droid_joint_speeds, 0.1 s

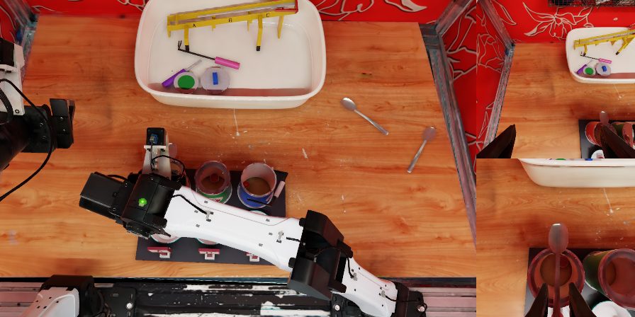R joints 74 134 127 -70 37 69, 242 144 133, 63 0 -77, 0 -100 -1, 19. L joints 0 61 86 -64 -1 0, 275 303 347, 77 0 -64, -1 -100 -1, 81. Camera -12 18 860, 38 -3 -93, 1 -100 3

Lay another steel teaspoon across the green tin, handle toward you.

[-0.25, -0.48, -0.76, 0.45, -0.06, -0.29, 0.77, 0.00, 0.00, 0.00, 0.00, 0.00, 0.00, 0.08]
